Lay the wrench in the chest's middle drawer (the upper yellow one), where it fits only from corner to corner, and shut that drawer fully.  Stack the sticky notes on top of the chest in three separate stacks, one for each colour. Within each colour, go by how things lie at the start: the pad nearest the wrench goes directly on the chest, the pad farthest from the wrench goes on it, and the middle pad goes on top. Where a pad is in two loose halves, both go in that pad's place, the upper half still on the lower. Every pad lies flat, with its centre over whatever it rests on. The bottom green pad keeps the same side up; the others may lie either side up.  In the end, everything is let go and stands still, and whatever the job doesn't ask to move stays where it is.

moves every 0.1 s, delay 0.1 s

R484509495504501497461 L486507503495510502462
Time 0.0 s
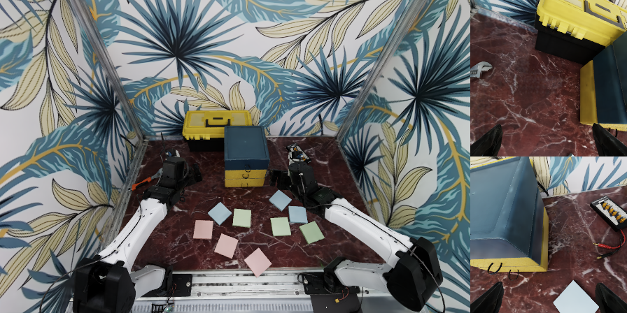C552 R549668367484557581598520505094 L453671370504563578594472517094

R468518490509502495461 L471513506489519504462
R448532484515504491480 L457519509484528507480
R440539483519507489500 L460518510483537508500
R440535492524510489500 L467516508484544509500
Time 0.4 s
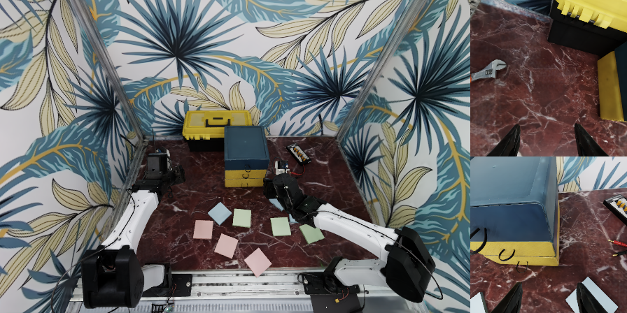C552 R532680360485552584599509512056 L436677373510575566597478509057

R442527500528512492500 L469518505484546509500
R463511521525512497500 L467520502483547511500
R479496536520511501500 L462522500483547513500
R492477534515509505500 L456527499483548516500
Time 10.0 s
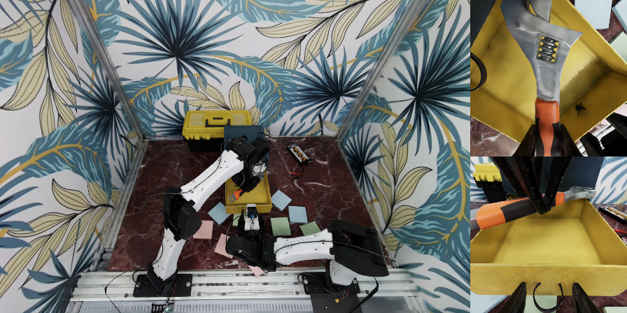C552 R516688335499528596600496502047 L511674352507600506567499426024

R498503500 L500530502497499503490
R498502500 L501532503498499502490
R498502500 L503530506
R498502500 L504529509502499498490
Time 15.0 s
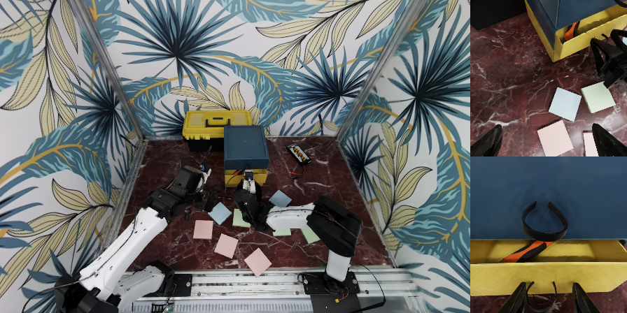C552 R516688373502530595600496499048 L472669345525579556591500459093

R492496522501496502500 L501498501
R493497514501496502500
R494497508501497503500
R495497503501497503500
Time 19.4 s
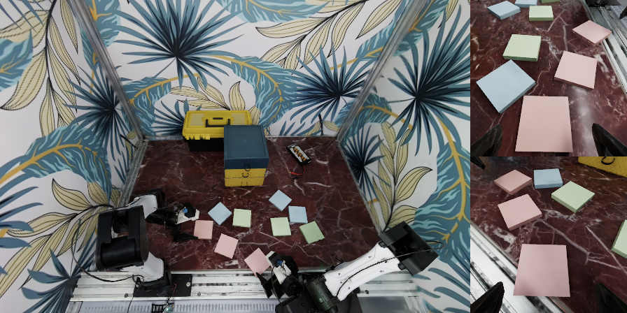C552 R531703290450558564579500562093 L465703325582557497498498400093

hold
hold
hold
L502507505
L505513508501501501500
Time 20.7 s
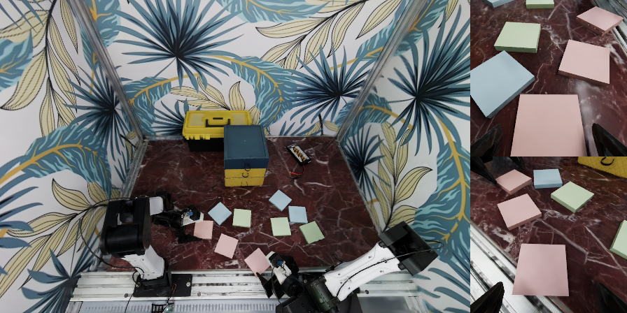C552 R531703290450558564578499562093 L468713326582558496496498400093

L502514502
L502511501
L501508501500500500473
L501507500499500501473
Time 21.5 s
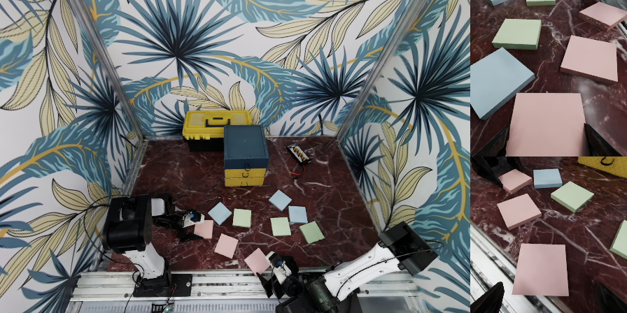C552 R531703290450558564578499562093 L469715327583556497496500400074

L499507498
L499507498498500503490
L497496497498500503490
L495485496498500503490
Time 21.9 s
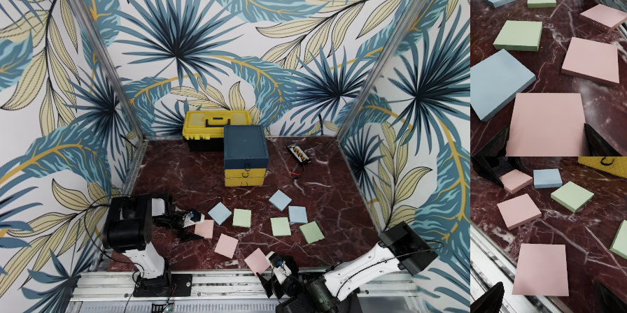C552 R531703290450558564578499562093 L469715327583555498497501400074

L496467506498497503490
L499448519499493502490
L504429539501488500490
L507419548500484498490
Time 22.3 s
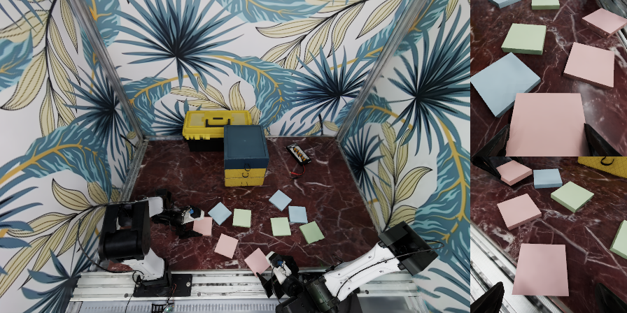C552 R531703290450558564578499562093 L468705332580560502501501400074

L509416551497481497490
L509416551496479496490
L509415551496479496490
L508414552497478497490
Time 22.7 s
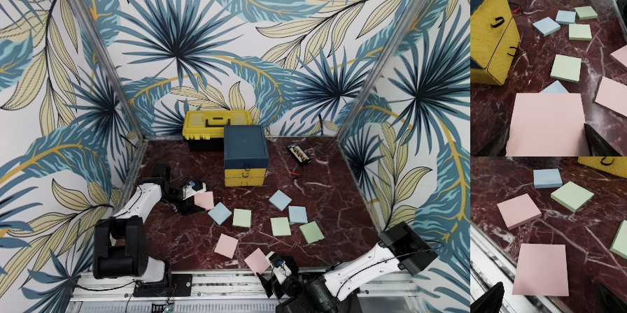C552 R531703290450558564578499562093 L471682349578560516519500402074

L509414554498478497490
L511417556498478497490
L521432561497477497490
L530444565497476497490
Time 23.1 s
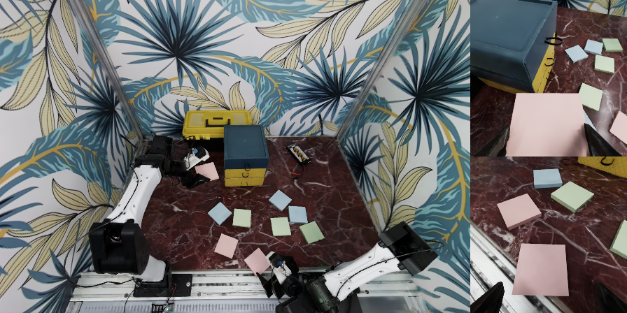C552 R531703290450558564578499562093 L474660366575560530536501407074

L541460566498477498490
L545467569502477498490
L549472573505476498490
L550473575507475498490
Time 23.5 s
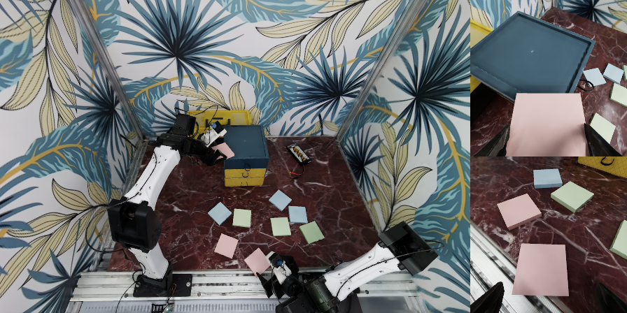C552 R531703290450558564578499562093 L492654386566564539555494416074

L544471570508477497490
L536469562509480497490
L517470540508485497490
L503473521507490497490
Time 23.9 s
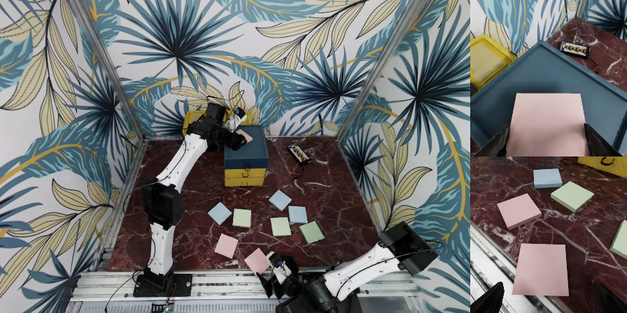C552 R531703290450558564578499562093 L509652405558564551568497427074

L493477508506494498490
L494476506507497498490
L496475506508498498490
L497474505508499497490
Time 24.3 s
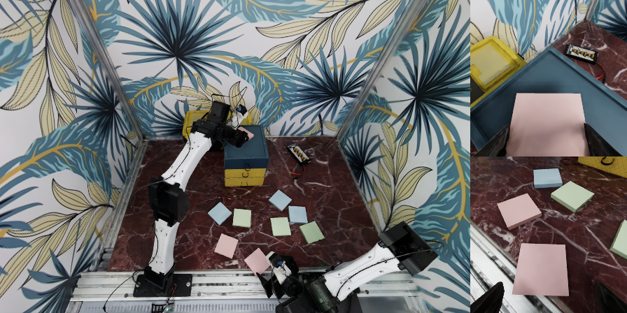C552 R531703290450558564578499562093 L508653406555565553571497430074

L497475505508499497490
L498475504507500497490
L498477503507500497490
L499480502506500498490
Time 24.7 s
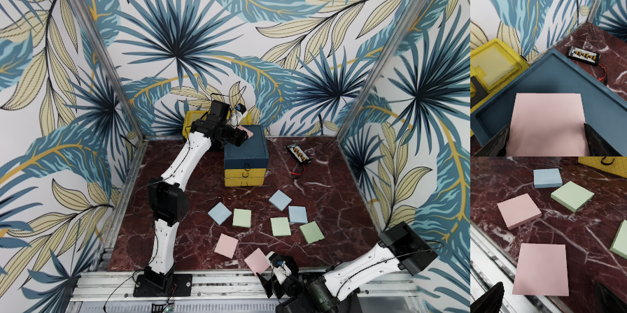C552 R531703290450558564578499562093 L507651407555563555572498431074

L500488499503501499490
L501495499
hold
L501503498
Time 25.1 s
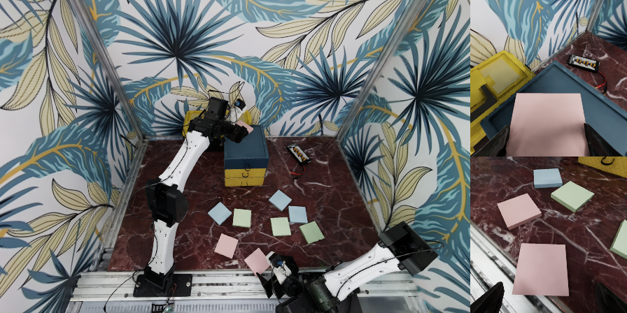C552 R531703290450558564578499562093 L507646408556559558572500431074

L501505498
L500506498
L501505498
L501505498
L501505498
L501504499
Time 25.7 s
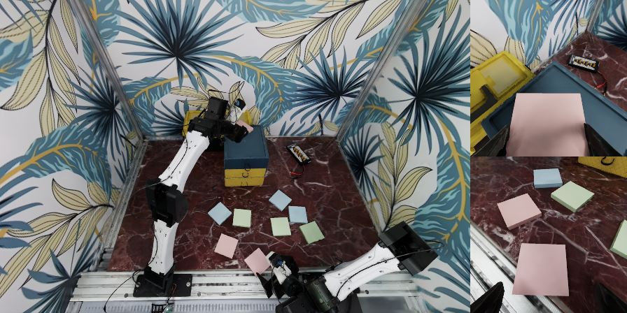C552 R531703290450558564578499562093 L507646407556560557572500430074

L501504500
L501503500
L501503500
L500503501
L500502501
R495504499 L508507512500499500490
R489509499 L515511523
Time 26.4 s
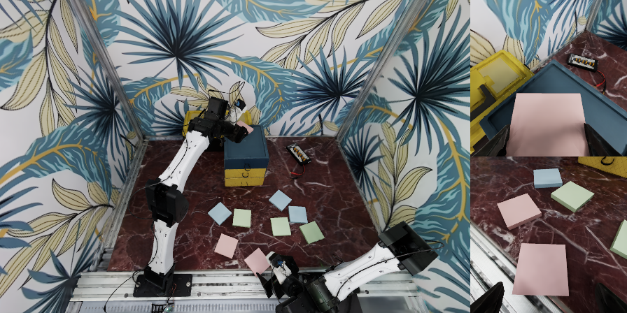C552 R531703290450558564578499562093 L507646407556560557572500430074

R486512500499501500500 L516523526
R485512502 L512542522497497501490
R486511504499502502500 L507548510495498502490
R487511504499501503500 L506539508498498501490
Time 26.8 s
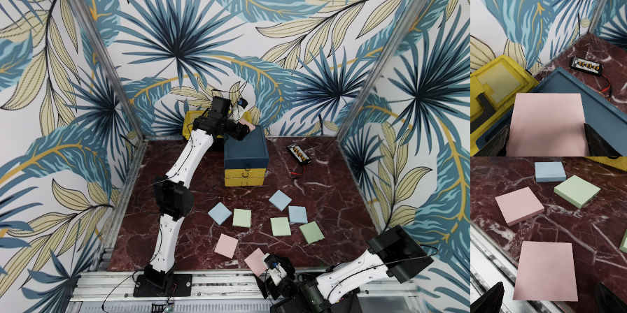C552 R527708290452559565579497562093 L510654413555562556572499430074

R490512504 L504519507502498499490
R493512505 L503503506503497498490
R497514505 L501502502
R501515506 L500502501
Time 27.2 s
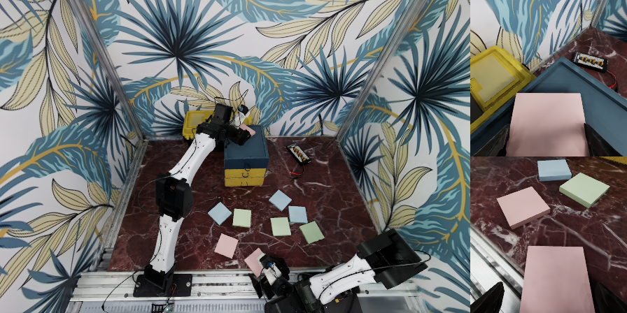C552 R524711290451558565579499561093 L511658415556560557571499430074

R502514505 L500502501
R503514506 L500502501
R503512506 L500503500
R504511506 L499502500
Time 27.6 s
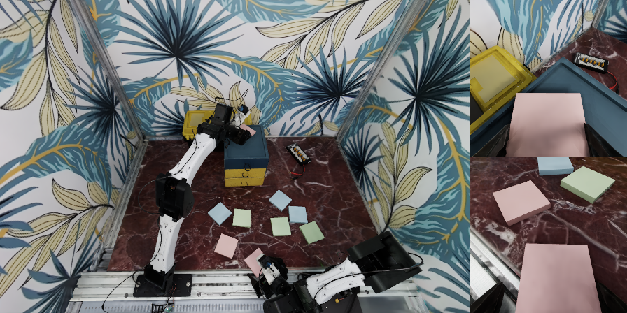C552 R524715291450558564579500561093 L511658415556560558572499431074

R506510505 L499502499
R508511505 L499502498
R510510505501501496473 L499502498499500501521
R510510505500501496473 L499502498499500501521
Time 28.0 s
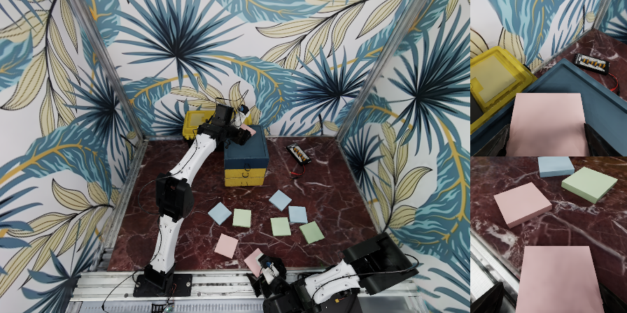C552 R523715291448556565579502561081 L511658415555559559573500432079

R511510505500501495485 L499502499499500501515
R511510505500500495492 L499502498
R511510505500500495492 L499502499
R510510504500500495492 L499502499
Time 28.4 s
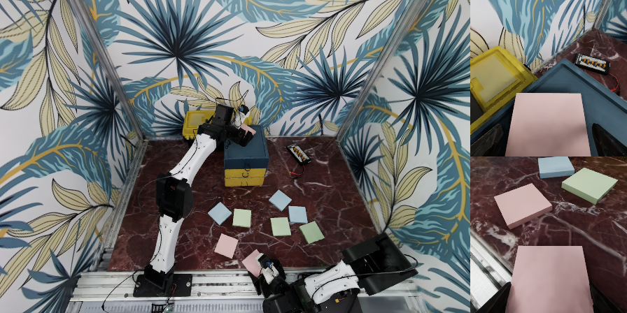C552 R523715292448556565579502561075 L511658415555559559573500432093

R510509503500500495490 L499502499
R510510503500500495490 L499502499
R510499503499500495490 L496492495
R510488503499500495490 L493483492
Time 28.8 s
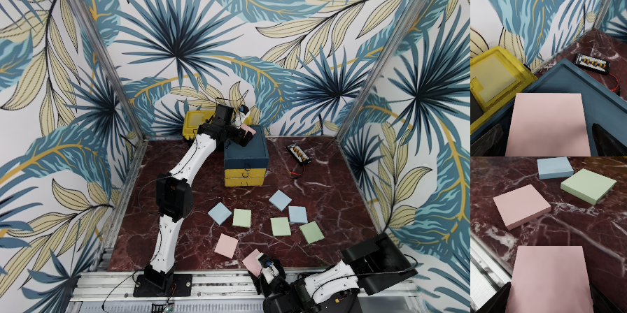C552 R523715292448555565579502561075 L511658415555560559573500432093

R509470518500499495490 L482472481
R504453532 L474462472
R499439549501498499490 L467461457503498498500
R496434555502494497490 L463464449505496498500
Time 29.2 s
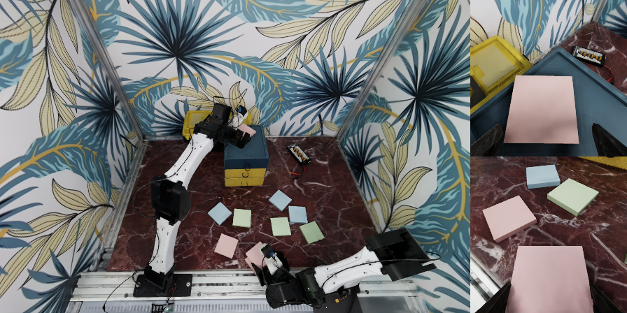C552 R526704302452558566582503557075 L505654405552565555574498433093

R494434557503490495490 L463477441506493497500
R492435554503487494490 L466484441508490497500
R490435551502485495490 L465491440509486497500
R488433551502484497490 L465491440510484496500
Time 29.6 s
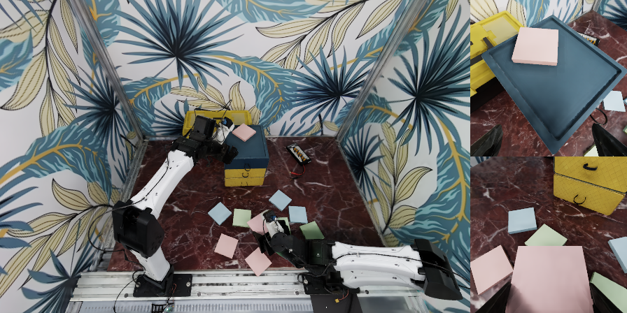C552 R527686321455559567583502555075 L492652383547567557578498438093

R487431551502484498490 L472497440510483496500
R487433551502485498490 L476503441509482496500
R487434552501485499490 L492517453508482496500
R488434554502486500490 L503529466507481497500
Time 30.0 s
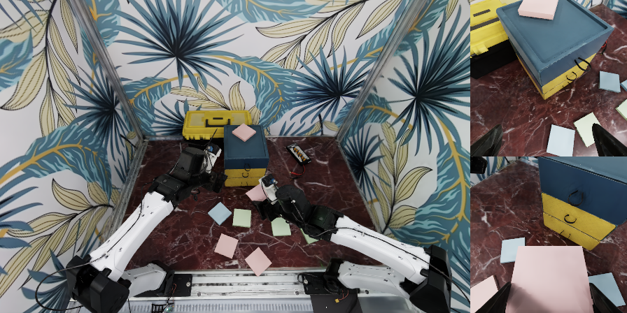C552 R525663345452560564580500560075 L482657353538565566587501450093

R490442561502487501490 L519543480506480497500
R490450566502488501490 L528550487506478496500
R491465572502489501490 L534553491508476495500
R490474575502489501490 L538554492509474493500
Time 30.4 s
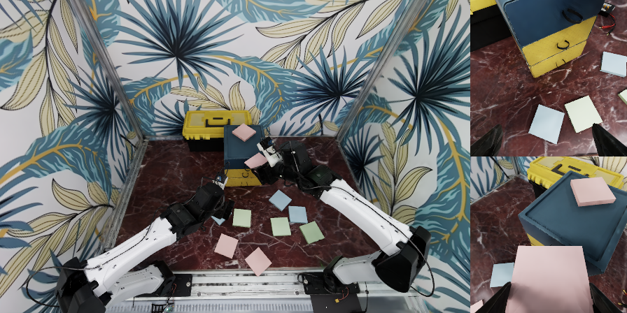C552 R524648370449561561577500564075 L490678340527567569591506459093

R490481575502489501490 L539554492510473491500
R490482575503489502490 L540554491510473490500
R491483564504490502490 L536545493510475488500
R493484553503491502490 L532539494510477488500
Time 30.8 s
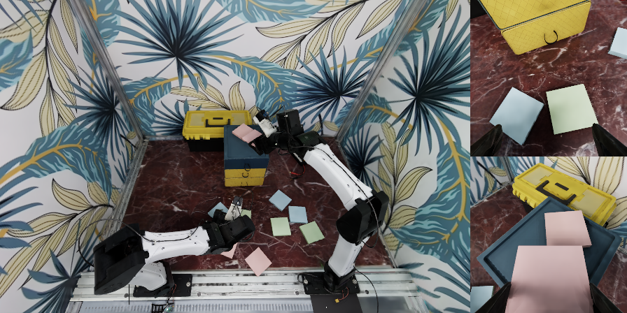C552 R523646399446561558574501568075 L502702332511567574596512475093

R494486526503493501490 L523515502509482487500
R495487507502494501490 L517497508509487487500
R497491494501495501490 L510488510507491489500
R497486497503497502490 L507490509506494493500
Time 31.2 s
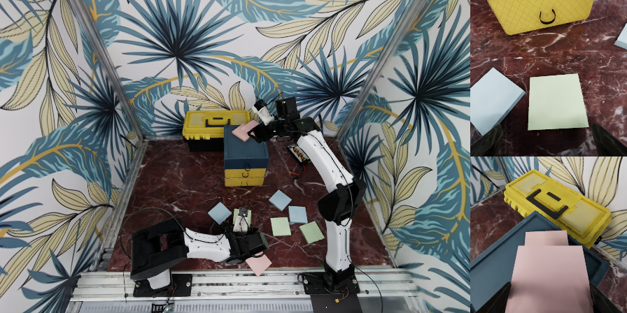C552 R522647406445563555571502570075 L506707330506563578599507487093

R496485499505497502490 L506492508505496495500
R496484500505498502490 L506494507504497496500
R497485501505498502490 L506496506503498497500
R498486502505499502490 L504498504
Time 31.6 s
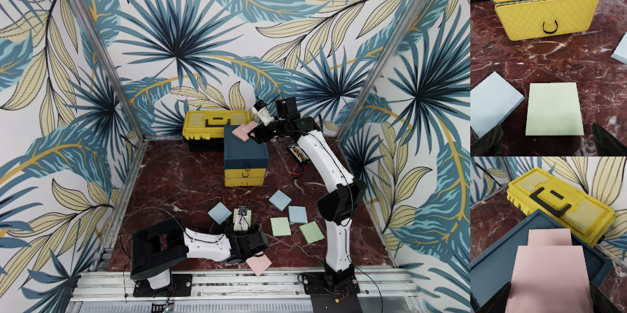C552 R522645405443562555570502571075 L508705332507560580599503490093

R499491501503499502490 L501501502
R499494501 L499502501
R500495500 L499502500
R500496500 L499502500
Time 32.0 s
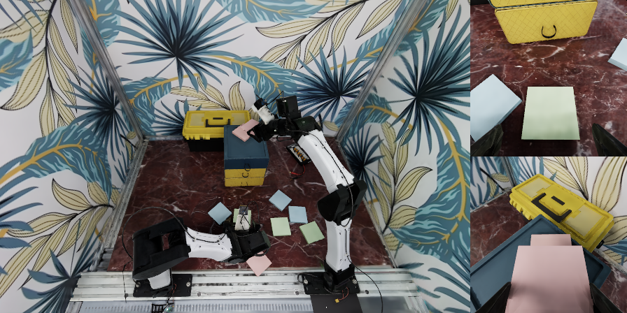C552 R521644406442560555569501572075 L508705332507559581599502490093

R500497500
R501497499
R501498499
R501498499
R500498499
hold
R501498499
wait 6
L504501482500510500500
L509500464500520500500
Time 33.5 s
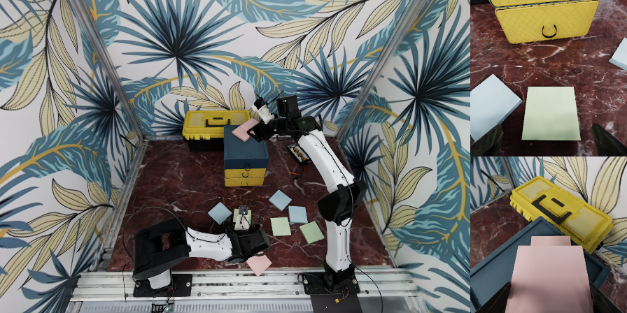C552 R521643406442559555569501572075 L508705332507559581599503490093

L515500442500531500500
L525493430500539498500
L529491426499542496500
L528492426499543496500
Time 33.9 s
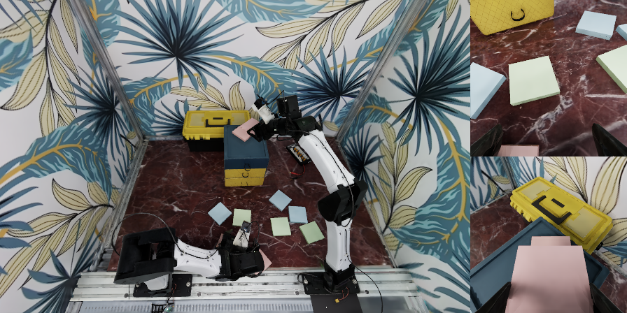C552 R521643406442559556569501572075 L512707312533560573589505456093

L525494433499539497500
L523494440499535497500
L517493461499524497500
L511493478499514497500
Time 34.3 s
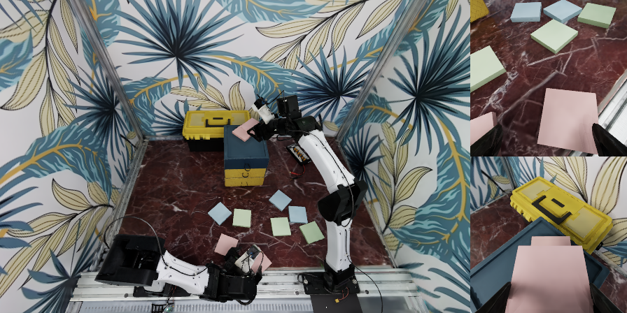C552 R521643406442559556569501572075 L517707294556561557568505427093

L507493490499507496500
L505494494499504496500
L504495495498503497500
L503495495498503497500
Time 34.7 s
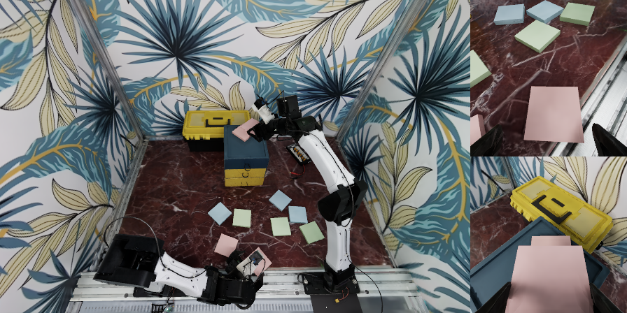C552 R521643406442559555569501572075 L519706292559560554565505424093

L502496496499503497500
L502497498
L501499499
hold
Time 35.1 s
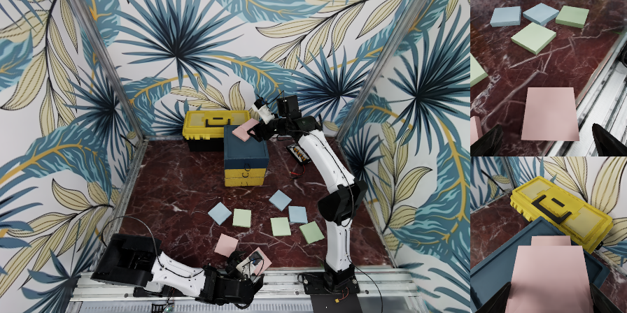C552 R521643406442559555569501572075 L519706292561559552563503423093

hold
hold
hold
R512501489500503499490 L504505500
R523502478500506500490 L509510500
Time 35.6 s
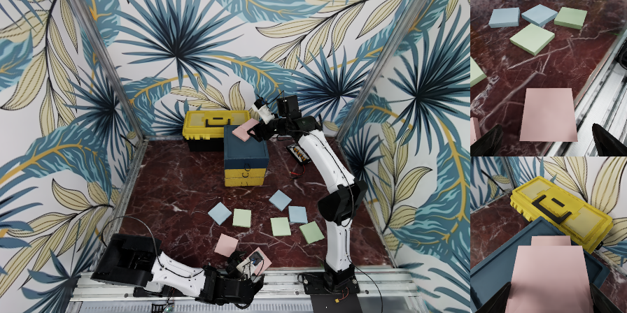C552 R522644405442560555569501572075 L520705291562559552563502422093

R539503463501509500490 L511516502
R550495461504513501490 L511519504500501501500
R557493460506515501490 L511516505
R558496460506517501490 L510514506
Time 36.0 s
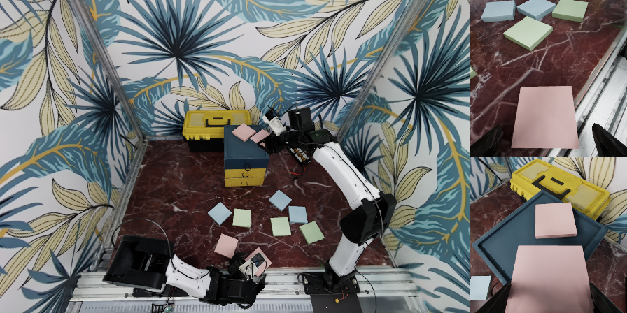C552 R536645388448562559575502566075 L522711292561560552563503422093

R556508458504517501490 L507516504
R554518456502517501490 L504518504
R549530455501517500490 L501517503
R545537455500518500490 L500514504
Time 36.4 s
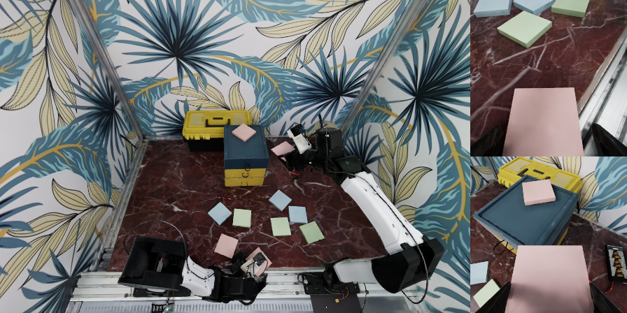C552 R554647369457559568585500553075 L524715293563559551562501422093

R540545455500517500490 L498512503500501501473
R537549457500518500490 L496511502500501503473
R535552458501518500490 L495511502500501504485
R534551458501518500490 L495511502500500505491
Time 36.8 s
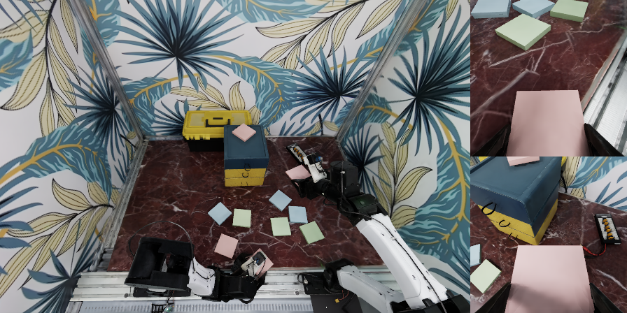C552 R564660352466559573591500542075 L524715293565557551562499422076

R530544465500516500490 L494496504500500505491
R527537472500515500490 L494480506500500505491
R518526486498511499490 L491461525500499505490
R512523495495508498490 L492446541
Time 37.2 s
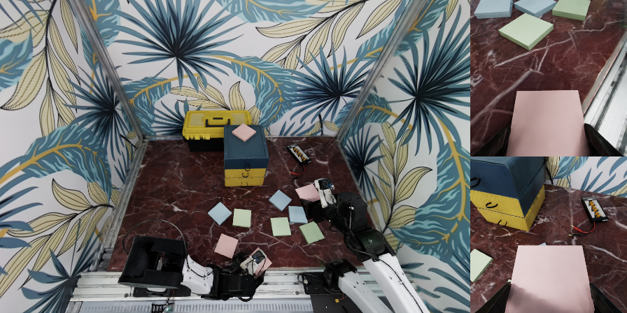C552 R572670338475554580595500530075 L523710296564558550562500422076

R508517501495505498490 L491441554501498503490
R506514502496504499490 L489445554500500505490
R504514502496503499490 L489449551500503507490
R504514502496503499490 L489449550499504507490
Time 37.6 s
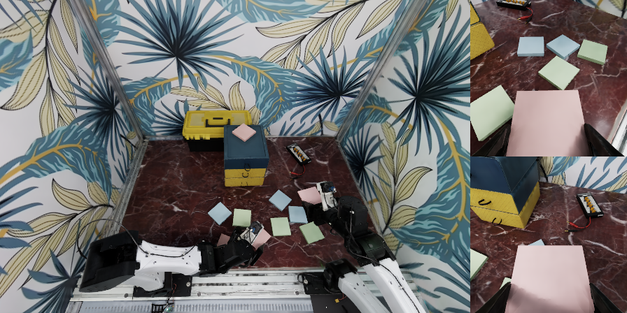C552 R573671338477555580596500527075 L520689317561556557569499427076

R503512502496503499490 L490446549499505506490
R503507502498502499490 L491444549498505505490
R502502502 L492442548498505504490
L492443548498505504490
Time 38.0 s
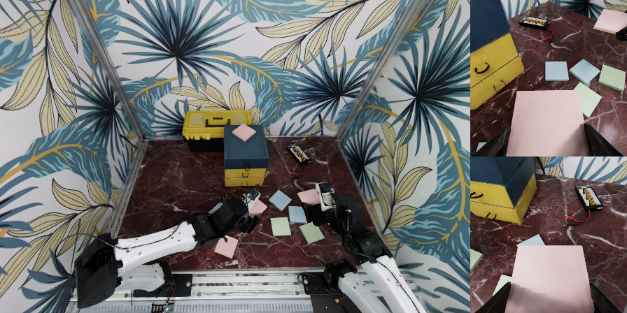C552 R574675338480558579597500525075 L516669338558556559571500430075

R500498501 L493449550497505505490
R499498501 L492454552496505505490
L491463558496505504490
L490470562496504503490
